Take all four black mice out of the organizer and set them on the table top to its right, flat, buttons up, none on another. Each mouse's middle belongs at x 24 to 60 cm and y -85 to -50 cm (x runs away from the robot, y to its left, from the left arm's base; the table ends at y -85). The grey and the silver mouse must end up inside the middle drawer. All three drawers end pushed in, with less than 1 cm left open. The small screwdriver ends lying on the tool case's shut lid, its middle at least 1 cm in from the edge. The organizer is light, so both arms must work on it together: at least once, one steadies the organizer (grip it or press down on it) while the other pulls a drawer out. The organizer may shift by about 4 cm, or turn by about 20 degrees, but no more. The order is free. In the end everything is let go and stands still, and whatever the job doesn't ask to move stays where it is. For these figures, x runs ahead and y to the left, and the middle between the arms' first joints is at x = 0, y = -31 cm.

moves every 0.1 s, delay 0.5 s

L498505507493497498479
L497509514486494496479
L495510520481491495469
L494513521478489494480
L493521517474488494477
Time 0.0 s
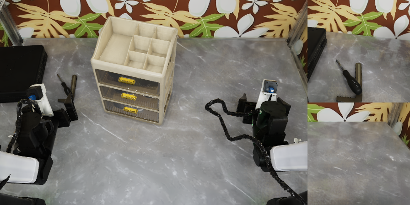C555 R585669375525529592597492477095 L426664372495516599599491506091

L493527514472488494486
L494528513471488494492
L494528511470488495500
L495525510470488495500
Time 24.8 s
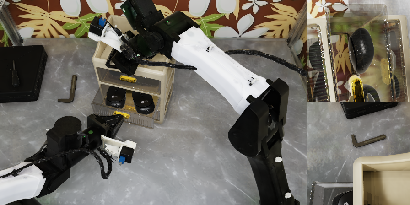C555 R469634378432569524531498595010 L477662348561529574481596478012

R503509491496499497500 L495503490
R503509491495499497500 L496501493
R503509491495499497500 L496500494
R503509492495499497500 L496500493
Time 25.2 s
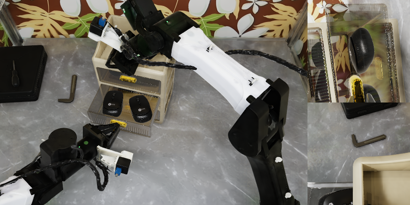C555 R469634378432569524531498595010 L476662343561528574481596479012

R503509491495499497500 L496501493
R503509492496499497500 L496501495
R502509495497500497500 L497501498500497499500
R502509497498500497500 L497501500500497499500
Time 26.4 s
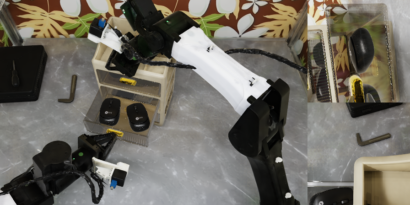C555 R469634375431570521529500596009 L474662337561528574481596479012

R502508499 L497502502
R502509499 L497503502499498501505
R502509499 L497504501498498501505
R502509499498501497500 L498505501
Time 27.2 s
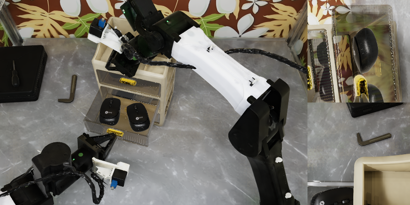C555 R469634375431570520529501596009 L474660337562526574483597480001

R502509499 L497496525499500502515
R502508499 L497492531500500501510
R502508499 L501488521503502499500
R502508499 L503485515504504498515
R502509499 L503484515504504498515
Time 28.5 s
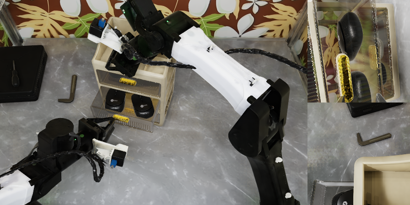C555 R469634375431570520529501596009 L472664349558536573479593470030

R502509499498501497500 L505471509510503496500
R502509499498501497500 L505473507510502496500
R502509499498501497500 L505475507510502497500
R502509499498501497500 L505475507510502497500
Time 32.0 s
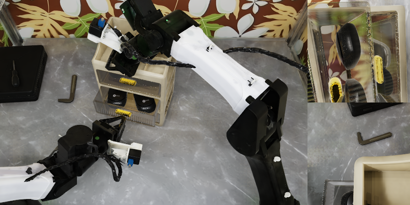C555 R469634375432571520529501596009 L479665352552528581483596478029

R502503500 L500494503501498498500
R503503500 L500497502501499499495
R503503500 L500500500500500500495
R503503500 L500502499500500500490
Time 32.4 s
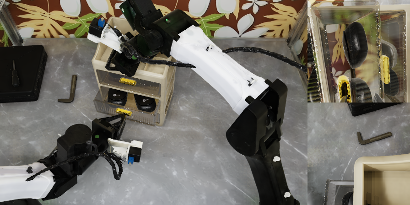C555 R469634375432571520529501596009 L479664353552526581485597479025

R502503500 L500503499499500501490
R502504500 L500503499499500501491
R502503500 L500503499499500501494
R503503500 L500505498499500501495
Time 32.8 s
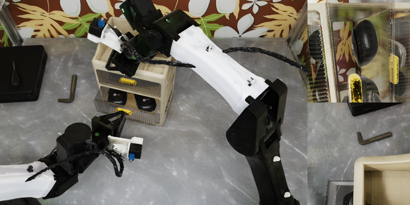C555 R469634375432571520529501596009 L479662354552523583488597481019

R503503500 L500506498498501502495
R502503500 L499508498498501502500
R502503500 L499509498497501502500
R502503500 L499508498498501502500
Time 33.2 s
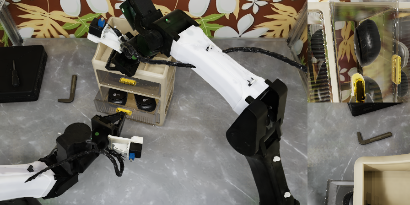C555 R469634375432571520529501596009 L479661354551522583489598482006

R503504500 L499508498498500502500
R503503500 L496508490498500502505
R503503500 L494508483498500502500
R502503500 L491508474498500502500
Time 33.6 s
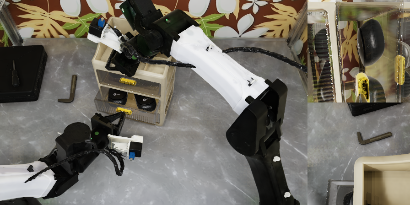C555 R469634375432571520529501596009 L479660354551521583489598482000

R502503500 L492499474
R503503500 L493493479
R503503500 L493494485502498498500
R502503500 L493497488
R502503500 L494497490
R503503500 L495495491501498498500
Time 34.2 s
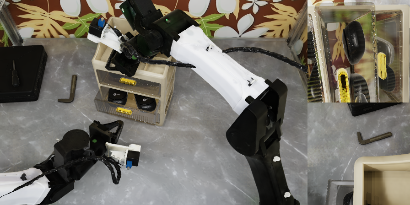C555 R469634375432571520529501596009 L477664347552526581485597479000

R503503500 L496494492501498498500
R503503500 L497493494502498497500
R502503500 L497494494502498497500
R502503500 L497495494502499497500
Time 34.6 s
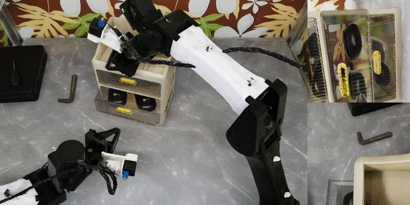C555 R469634375432571520529501596009 L476664342552526582485597479000

R502503500 L497493495502499497500
R503503500 L498492497502499496500
R503503500 L500492499502499496500
R503503500 L501492500503499496500
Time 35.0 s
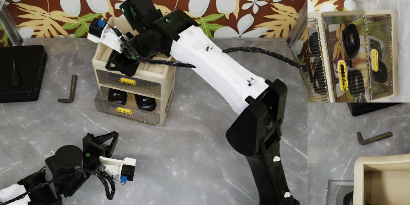C555 R469634375432571520529501596009 L475664340551526582485597479000

R502503500 L501493501503499497500
R502503500 L501492501503499496500
R502503500 L501489501503500496500
R503503500 L501489501503500496500
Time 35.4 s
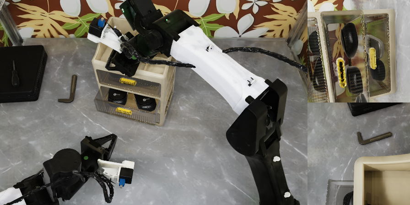C555 R469634375432571520529501596009 L474664338551526582485597479000

R503503501 L501492501502500497500
R503503500 L501495500
R502503500 L501497500
R502504500
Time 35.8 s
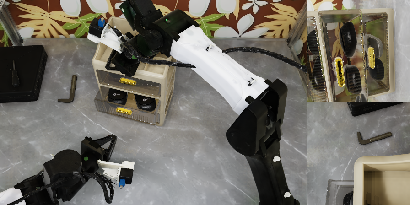C555 R469634375432571520529501596009 L474664338551526582485597479000

R502503500
R503503500
R503503500
R502503500 L504500515504497498516
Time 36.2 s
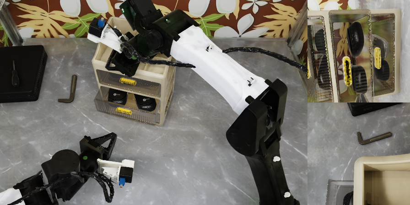C555 R469634375432571520529501596009 L474662338551523583488597481000

R502503500 L508499526508495496516
R502503500 L508499527509495496511
R503503500 L507485527512496492513
R503503500 L507467525516497487512
R503503500 L508468524515497488506
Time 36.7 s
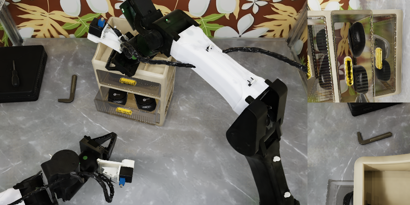C555 R469634375432571520529501596009 L475662339551522583489598482005

R502503500 L509473521513498491500
R502503500 L508474515511500492500
R502503500 L506477513509500494500
R503503500 L505483512506501496500
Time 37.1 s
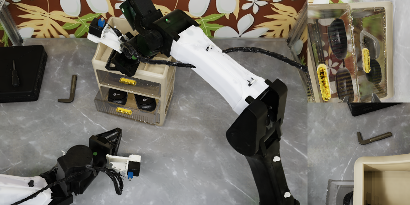C555 R469634375432571520529501596009 L476669347545522587487597482027

R503503500 L506489513504501498500
R503503500 L505493511503501500500
R502503500 L506496510502502501500
R502503500 L506496510502502501500
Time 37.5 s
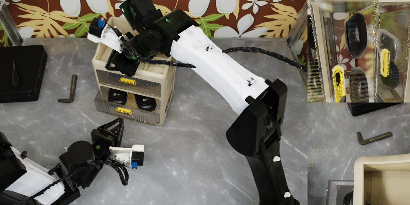C555 R469634375432571520529501596009 L478664352544511589495599490027

R502503500 L505497509
R503503500 L504497507
R503503500 L503497504
R503503500 L503497504
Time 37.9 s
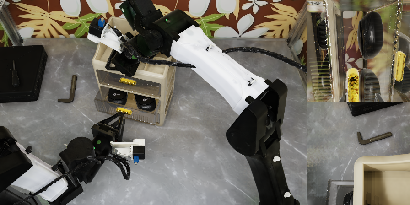C555 R469634375432571520529501596009 L478663354544509589497600491027

R502503500 L503497504
R502503500 L503497504
R502503500 L502498503
R503503500
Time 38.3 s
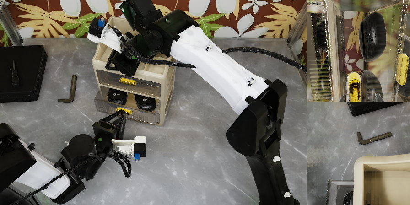C555 R469634375432571520529501596009 L479663355544509589497600491027

R502503500
R503503500
R502503500
R503504500
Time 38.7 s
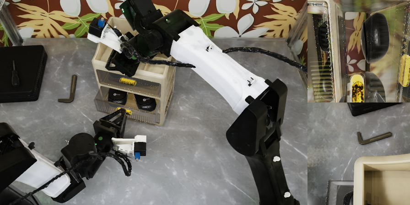C555 R469634375432571520529501596009 L479662356545508589496600493027

R503503500
R503503500
R502503500 L500499500500500500495
R502503500 L500498500500500500495
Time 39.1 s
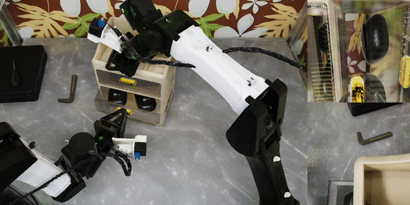C555 R469634375432571520529501596009 L480662356545508589495600493027

R502503500 L499498500500500500490
R503503500 L499499500500500500490
R503504500 L499499500500500500490
R503503500 L500499499500500500493
R502503500 L500499499500500500494
R502503500 L500499499500500500495
R502503500 L500499499500500500495
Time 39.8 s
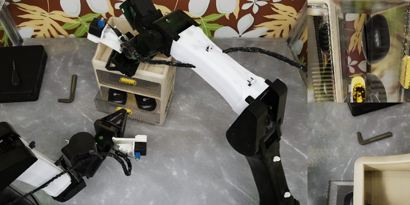C555 R469634375432571520529501596009 L480662356545508589496600493013

R503503500 L498499494500500500505
R502503500 L497499488
R502503500 L493500477499500501500
R502504500 L490500470498499501500
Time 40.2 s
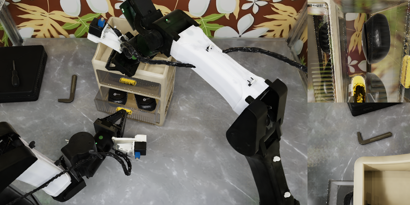C555 R469634375432571520529501596009 L480662356545508589496600493012

R503503500 L490500472
R503503500 L491500477498498502500
R503503500 L493500482497498502500
R502503500 L493500484497498502500
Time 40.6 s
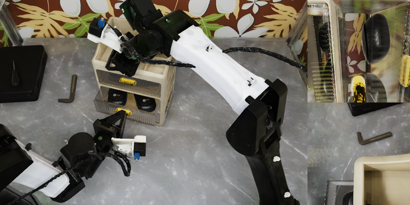C555 R469634375432571520529501596009 L479662354545509589495600492012

R502503500 L494500487497498502500
R502503500 L495500490498499502500
R503503500 L496500491
R503504500 L497500492498499502500
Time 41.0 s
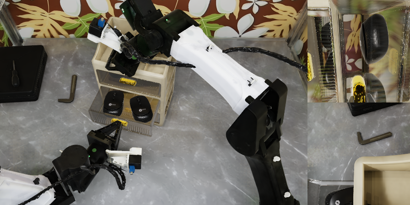C555 R469634375432571520529501596009 L476662345545513588494599489012

R502503500 L496500492
R502503500 L496500491498498502500
R502503500 L497500495
R503503500 L498500498
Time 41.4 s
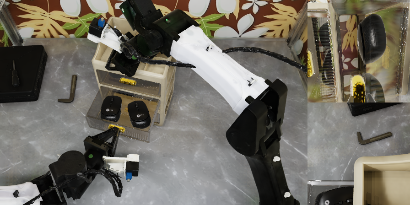C555 R469634375432571520529501596009 L475662341546517587492599485013

R502503500
R502503500
R502503500
R503503500
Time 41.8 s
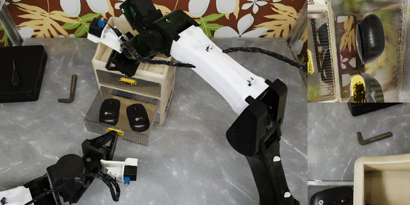C555 R469634375432571520529501596009 L474662338546519587491598484013

R503503500
R502503500 L499498501
R502503500 L499497501
R502503500 L499497501
R502503500 L499497501
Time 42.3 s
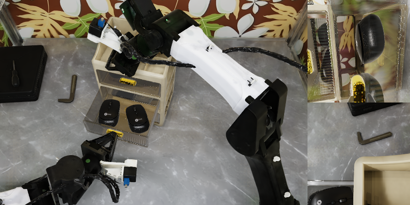C555 R469634375432571520529501596009 L474662338545519587491598483013

R502503501 L499498501
R502503501 L499498501
R502503501 L499498501
R502503500 L499498501
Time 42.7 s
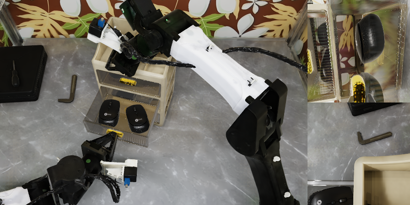C555 R469634375432571520529501596009 L474662338545519587491598483013

R502503500500501499531 L499498501501500500522
R502503500500501499531 L500499501500500500522
R503503502501500499519 L501499500500501499514
R506502509 L503503498
R506502509 L503504497498503499500
R506502509 L503504497498503499500
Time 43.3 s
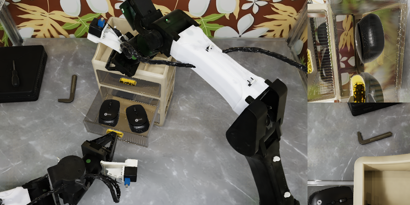C555 R469634374432571519529502596021 L474662338544519588490598484020

R506502509 L502505498
R506502509 L502505498
R515490506 L497505487
R523478504 L492505476
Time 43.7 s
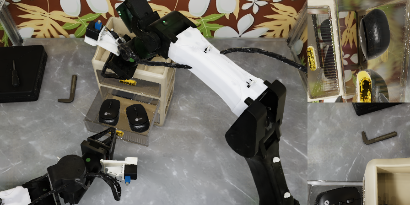C555 R468634373432571518528502596039 L474660339542518589491598485034

R526472503 L490506473
R524470500507495498509 L486512477495502507500
R517470497514488497509 L483518483492504513500
R511473494519482497514 L479520481490508515500
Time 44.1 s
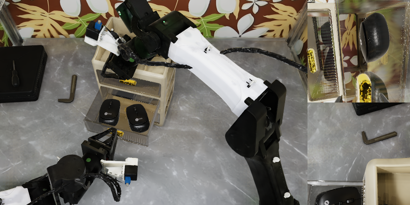C555 R468634373432572518528502596039 L474660338544518588491598484034

R508473492522479496509 L479518476489512515500
R505474490523477496514 L486522481490510515500
R504474488524476496509 L491526488492507515500
R500476487524474496513 L495526494494503513500
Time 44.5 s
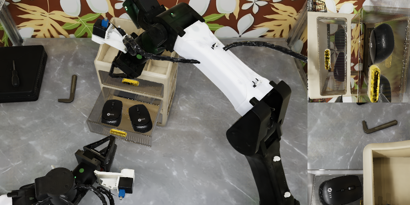C555 R475632370438577514527503596048 L473657329551515585496599485034

R498477486524474496509 L496515497496501508500
R497478484523473496506 L497506498498500504500
R494479482522472497500 L498502499
R490481479520470497500
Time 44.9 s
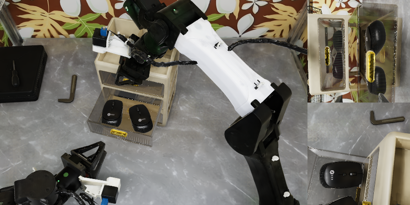C555 R478632366444582512508491599065 L469657324558523578489597480034

R487483477518469498500 L499497500
R485487476517467497500 L500498500
R483491478516467498500
R482495482515466497500
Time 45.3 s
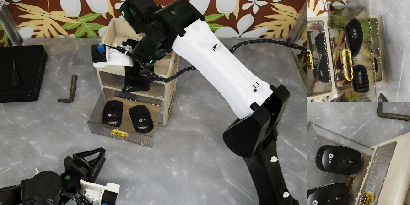C555 R481634364453587515487477596075 L468661324557529577482596477034

R481499486515466497500
R483502490514466497500
R484503493514467496500
R487505494513467495500
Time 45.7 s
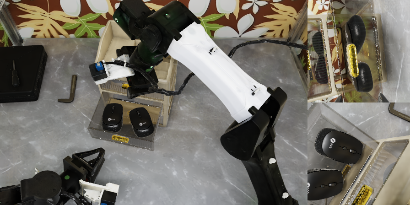C555 R482636360461591516464469588075 L468661324557529577482596477034

R488507494512468494500
R487505494509472496500
R488506493509471495500
R489507492508471495500
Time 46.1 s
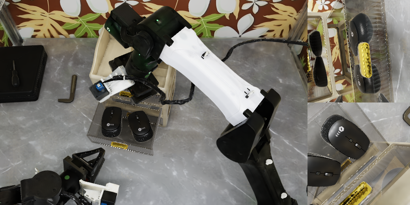C555 R482639358468593516438466571076 L468661324557529577482596477034

R489508491507471495500
R490507489507471494500
R500500500500500500500
R500500500500500500500
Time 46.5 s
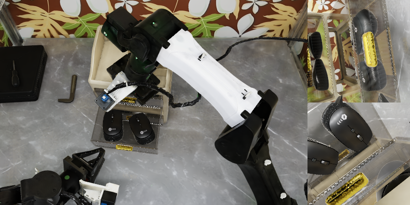C555 R483640358473595519426467559076 L468661324557529577482596477034

hold
R498500498
R498500498
R498501498
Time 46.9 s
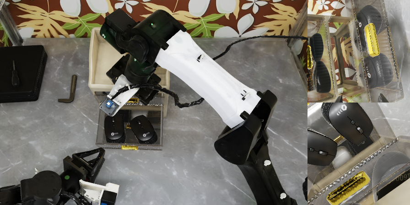C555 R484640357476595521420469552076 L468661324557529577482596477034

R499501498499497500500
R499500499500497501500
R499499500500497501500
R498498503501497502500
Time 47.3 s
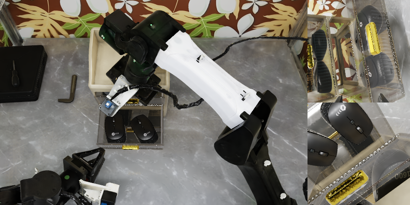C555 R484640357476595521422468555076 L468661324557529577483596477034

R498497506502496503500
R498496511502496504500
R498496515503496505500
R498496519504496505500
R497496523505496506500
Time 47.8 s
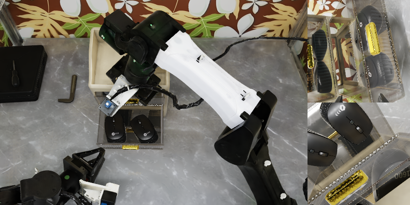C555 R484640358476595521423468555076 L468661324557529577483596477034

R497496524506496506500
R496496526506496506500
R496496522506496506500
R497496521505496505500
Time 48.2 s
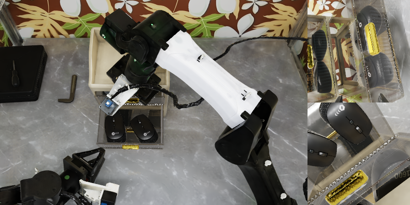C555 R484640359475594521423467555076 L468661324557529577483596477034

R497496520505497505500
R497496516504497504500
R497496516505497504500
R497496518505497505500
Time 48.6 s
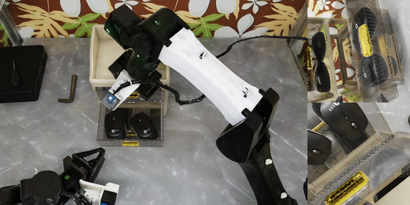C555 R484640363472593523424464554076 L468661324557529577483596477034

R497497517505497504500
R498496515504496504500
R498496511504496503500
R498496511504496503500
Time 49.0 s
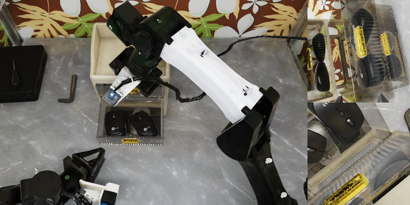C555 R484640365471592524425462554076 L468661324557529577483596477034

R498496512504496504500
R498496510503496503500
R498496507503496503500
R499495504502495502500
